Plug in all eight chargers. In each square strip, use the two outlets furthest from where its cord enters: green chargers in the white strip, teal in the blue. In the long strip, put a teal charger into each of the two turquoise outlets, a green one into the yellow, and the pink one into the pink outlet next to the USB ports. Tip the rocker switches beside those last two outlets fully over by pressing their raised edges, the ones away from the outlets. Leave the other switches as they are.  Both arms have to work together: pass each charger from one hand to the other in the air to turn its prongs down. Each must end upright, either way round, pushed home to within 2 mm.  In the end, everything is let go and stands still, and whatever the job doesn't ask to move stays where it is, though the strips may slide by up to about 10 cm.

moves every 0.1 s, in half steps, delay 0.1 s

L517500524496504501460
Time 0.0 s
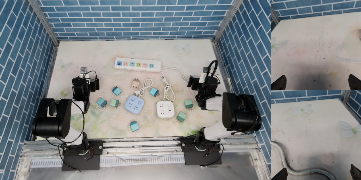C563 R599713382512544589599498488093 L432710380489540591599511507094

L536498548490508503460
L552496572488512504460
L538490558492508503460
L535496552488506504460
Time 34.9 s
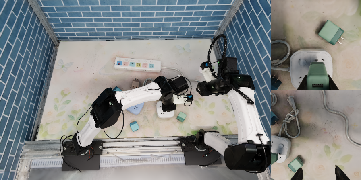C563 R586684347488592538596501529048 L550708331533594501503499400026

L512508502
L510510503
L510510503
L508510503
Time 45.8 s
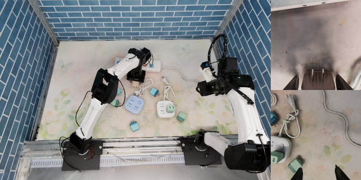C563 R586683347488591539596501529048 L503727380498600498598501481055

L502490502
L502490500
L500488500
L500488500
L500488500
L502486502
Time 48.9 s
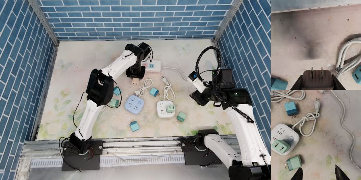C563 R575683341476584548574484565048 L504715379505600502599495483040

R452508484521446491500 L548440433479498475490
R451510482521446491500 L551440429477496475490
R451510482521444489500 L549442427474496473490
R451510482521444489500 L548448423472496473490
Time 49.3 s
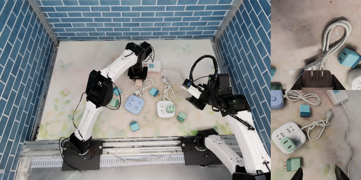C563 R568683338468580550554473580048 L509708371514599493598485486040

R452508484521446489500 L548456423470496474490
R451510482521446491500 L548460421471496476490
R451510482521446491500 L548466419469496476490
R451510480521446491500 L546468419469496476490
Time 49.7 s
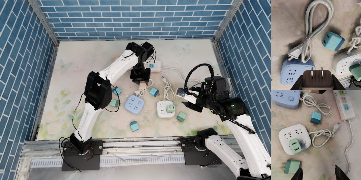C563 R562684335459577548530462587048 L514703362524596483596474490040

R451508480523444491500 L546470421468496474490
R451508480523446491500 L548470423468496474490
R453510480521446489500 L551470427470496472490
R451508478521446491500 L555472428472496471490
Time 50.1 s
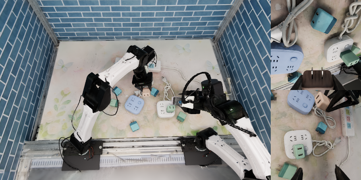C563 R555683331450574545505450587048 L518700352532590471594466497040

R453508480523446491500 L553474430472496471490
R453510478523446491500 L554474434472494471490
R453512478523446491500 L551476441474494471490
R453512478521446491500 L549478445476496473490
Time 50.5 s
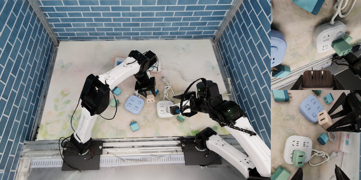C563 R549683328443572540481441579048 L523699342540583462591458504040

R464512485515460492500 L541478460483498476490
R466512486513462492500 L538478467485498478490
R468512486511464492500 L532480470485498480490
R468512484511466494500 L530480468486498482490
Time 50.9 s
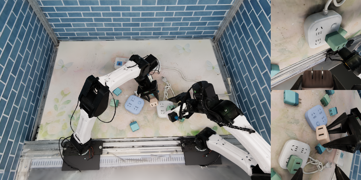C563 R544683326439571534463436567048 L527699337547577457587452509040

R470510486512468496500 L528480470486500484490
R474508485512472496500 L527480474488502485490
R476510487510474497500 L523482477490502485490
R478512489505476495500 L519484477490502487490
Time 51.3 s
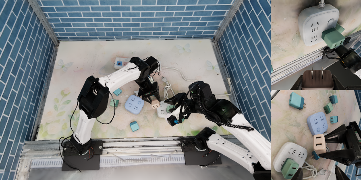C563 R540683324436571530453433557048 L529699335550574455586450512040

R481512490503480496500 L519484475488500487490
R481510490504480497500 L521482475488500487490
R483506490504484499500 L521482477490502487490
R487504494502488500500 L518480482492502489490
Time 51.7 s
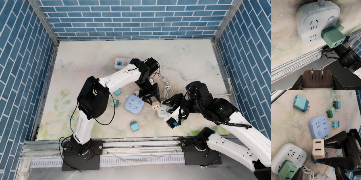C563 R538684323436572526447433552048 L530699333551572454585449514040

R489504495500492500500 L516480486492502489490
R491506495500494500500 L514482486493502491490
R491504495 L512482486493502491490
R491504495 L512482486493502491490
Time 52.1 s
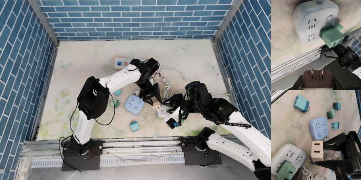C563 R538684323435572526445433550048 L531699333552572453584448514040

R494504497 L511484489495502491490
R496504499 L507488491497502494490
R498506498 L503492496
R500504498
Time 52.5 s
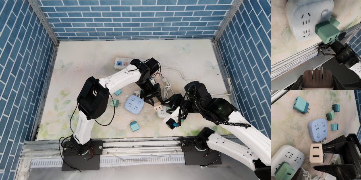C563 R537684323434571525445432548048 L532697331554569451582445515040

R502504498
R502504498
R502504498
hold
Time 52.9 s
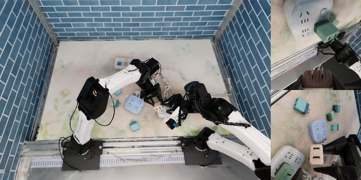C563 R536685323434571524445432548048 L532697331555568451582445515040

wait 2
R492514503
R483524506498500502500
R477530511
R474526516
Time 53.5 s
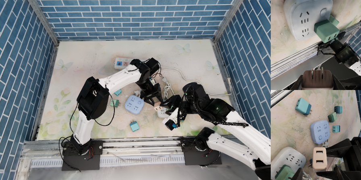C563 R535688322434572523443433548048 L532697331555568451582445515040

R478512515
R480506517504504503500
R484506518504506503500
R486506518504506501500
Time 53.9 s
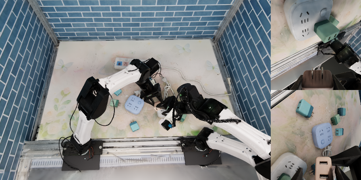C563 R532692323434572520442434548048 L532697331555568451582445515040

R488508518502508502500
R488508518502508502500
R488510516502508500500
R490508515502508500500
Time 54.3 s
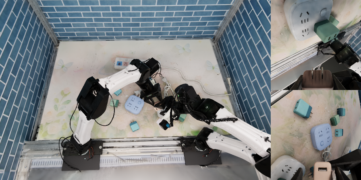C563 R530694323433572520443433548048 L532697331555568451582445515040

R492504515502508500500
R496504517502508500500
R498502512502506500500
R500502512502506500500
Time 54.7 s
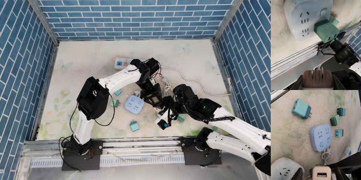C563 R528695324433572521443433548048 L532697331554568451582445515040

R501502510502506500500
R501502510502506500500
R501500510502506500500
R501500510502506500500
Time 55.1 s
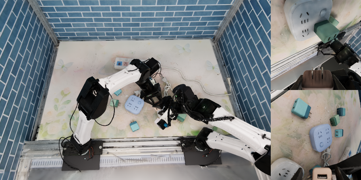C563 R528695324433571521444433548048 L532697331554568451582445515040

R501500508
R501500506
hold
hold
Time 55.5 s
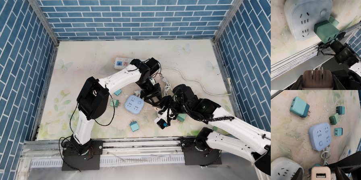C563 R528695325434571523444433549048 L532697331554569452582445514040

R502500502500502498460
R500500502500502498460
R500500500500500500473
R502502498500500498476
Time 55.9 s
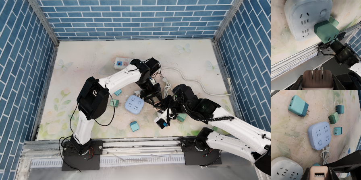C563 R528695326434571524445432549026 L532697331554569452582445514040

R502502498498500498476
R502502498498500498476
L502500498498500498521
L502500498498500498521
L502500498498500498519
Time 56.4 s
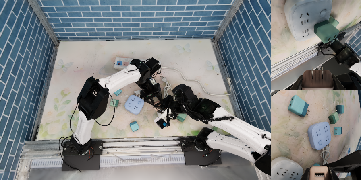C563 R528695326434571524445433549026 L532697331554569452582445514049

hold
R498492500
R498492500
R495486495 L480484515
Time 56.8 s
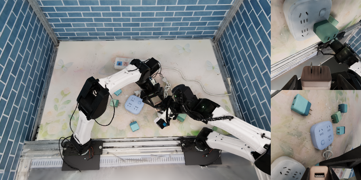C563 R529696325435573523444434550026 L532697331555568451582445514059

R492482487 L463466529500498502500
R492482487 L465466529
R495482495 L445474529505496505500
R499484504 L428488518506494511500
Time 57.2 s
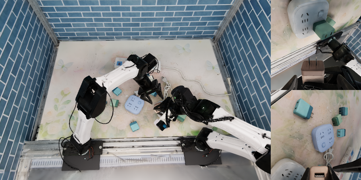C563 R528696323435573521443435550026 L529692335556568452582444516059

R499484506 L435494509506494511500
R488472514501506506490 L422500504510490517500
R479460521497508508490 L416508503515488520500
R469454528493510511490 L404516505515484524500
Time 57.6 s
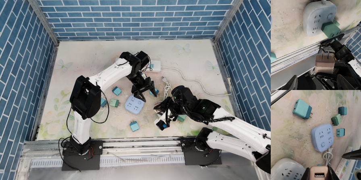C563 R528694324435572522444434551026 L520691336555570455583449521059

R461456539485512512490 L401520513518480526500
R454454548479514513490 L401524517520476528500
R446450551478512515490 L405526516520476530500
R445450556478514517490 L410528518520476530500
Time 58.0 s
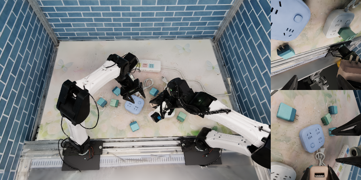C563 R521688330434571522450436558026 L505693336551578463586457527059

R445454556476512519490 L412528520520476532500
R447456557476512519490 L414528519520476532500
R446460564477512521490 L414528519518474532500
R444460566477512521490 L416526519518474532500
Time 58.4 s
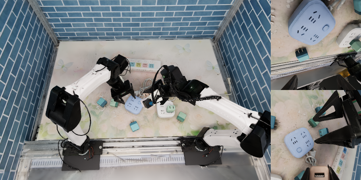C563 R513682340431570520459440569026 L493697336544586474587466535059

R444464568477512521490 L418526519518474532500
R445468572477512521490 L422528518519474534500
R447470575477510521490 L422528518519474534500
R449474575477510521490 L426526518519474534500
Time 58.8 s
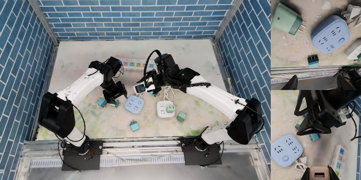C563 R505678351428567517469446578026 L483700337535592484586475543059

R452480577477510521490 L428526518519472534500
R454486577477510521490 L430526519519472534500
R456490576477510521490 L432524519519472534500
R458496580477510521490 L434524521519472534500
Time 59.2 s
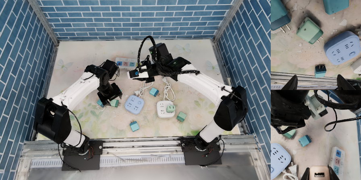C563 R498676363424563515478453586026 L475703337525597492584483552059

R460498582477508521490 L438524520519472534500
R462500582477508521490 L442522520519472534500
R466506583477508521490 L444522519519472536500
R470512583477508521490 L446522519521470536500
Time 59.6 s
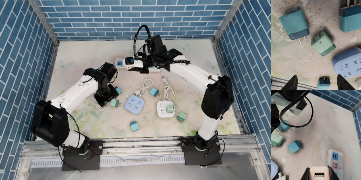C563 R493677376421560514487462592026 L468706339513599500578490561059

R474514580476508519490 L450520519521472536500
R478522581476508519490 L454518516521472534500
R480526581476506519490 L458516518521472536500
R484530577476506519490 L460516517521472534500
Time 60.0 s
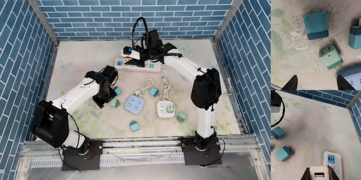C563 R489680389418555512496472596026 L463709340499600506571496570059

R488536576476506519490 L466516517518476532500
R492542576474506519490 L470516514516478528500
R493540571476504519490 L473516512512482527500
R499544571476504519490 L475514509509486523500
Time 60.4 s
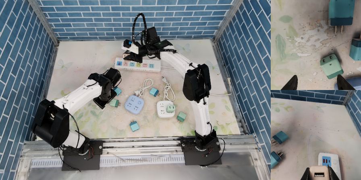C563 R487686401415551511503484599026 L462711341489599512564497577059

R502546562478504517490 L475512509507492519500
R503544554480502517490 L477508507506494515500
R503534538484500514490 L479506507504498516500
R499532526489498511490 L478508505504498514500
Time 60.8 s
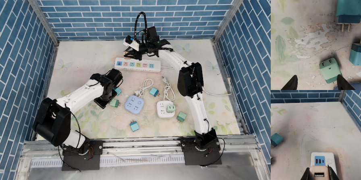C563 R487694411412547510508495600026 L461711342486598514560498580059

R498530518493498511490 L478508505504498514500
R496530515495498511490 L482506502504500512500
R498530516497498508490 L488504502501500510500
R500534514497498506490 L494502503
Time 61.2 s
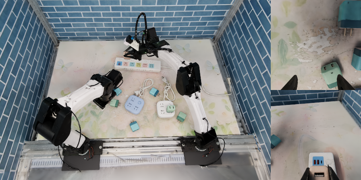C563 R487696413411545509509498600026 L459712342481597515560499580059

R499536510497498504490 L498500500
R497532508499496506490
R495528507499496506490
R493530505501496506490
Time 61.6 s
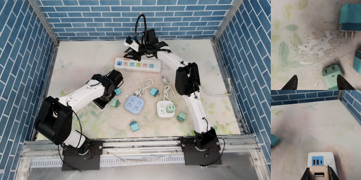C563 R486699414411544509509500600026 L458713342479597515560501580059

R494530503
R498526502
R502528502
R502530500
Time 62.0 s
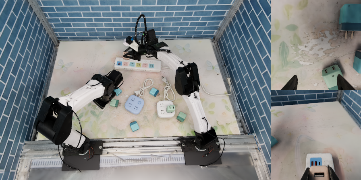C563 R486699414410543509510498600026 L459713342479597515560501580059

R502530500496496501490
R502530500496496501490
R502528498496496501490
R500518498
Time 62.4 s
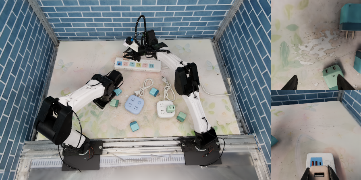C563 R485701414410543508509500600026 L458713342479597515560501580059

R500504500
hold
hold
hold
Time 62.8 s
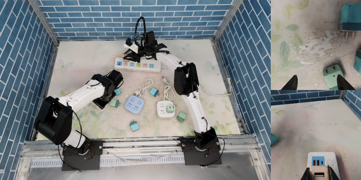C563 R485703414410543506508501600026 L458713342479597514560501580059

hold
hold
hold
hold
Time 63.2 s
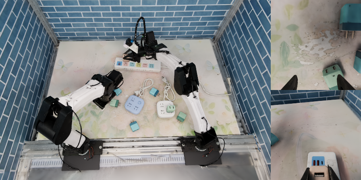C563 R485703414410543506507501600026 L458713342479597515560501580059

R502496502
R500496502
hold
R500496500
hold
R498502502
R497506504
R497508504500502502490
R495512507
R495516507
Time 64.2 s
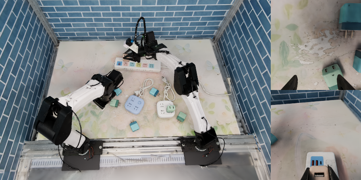C563 R485703414410542507507499600026 L459712342479597515560501580059

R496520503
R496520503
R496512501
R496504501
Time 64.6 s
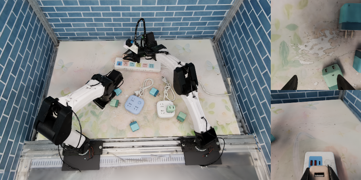C563 R485705415410542507507499600026 L459712342479597515560501580059

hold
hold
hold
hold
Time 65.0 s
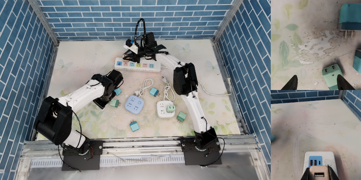C563 R485705415409542507508499600026 L459712342479597515560501580059

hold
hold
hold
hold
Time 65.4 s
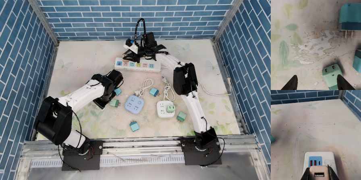C563 R485705415409542507508500600026 L459712342479597515560501580059

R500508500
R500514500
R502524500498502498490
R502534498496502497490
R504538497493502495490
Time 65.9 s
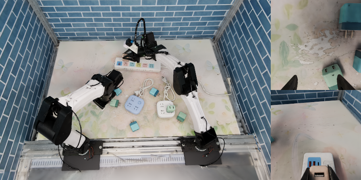C563 R484705416409541508508499600026 L459712342479597515560501580059

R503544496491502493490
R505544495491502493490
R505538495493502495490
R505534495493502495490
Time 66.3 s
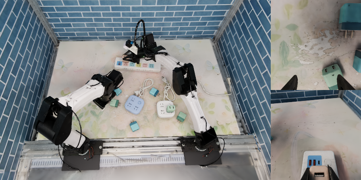C563 R484708416409541508508500600026 L459712342479597515560501580059

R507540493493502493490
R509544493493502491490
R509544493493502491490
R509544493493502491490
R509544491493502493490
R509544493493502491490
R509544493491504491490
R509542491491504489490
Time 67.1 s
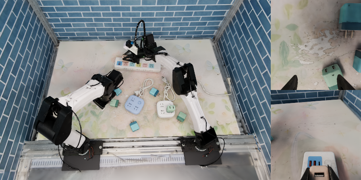C563 R484708416409540507507500600026 L459712342479597515560501580059

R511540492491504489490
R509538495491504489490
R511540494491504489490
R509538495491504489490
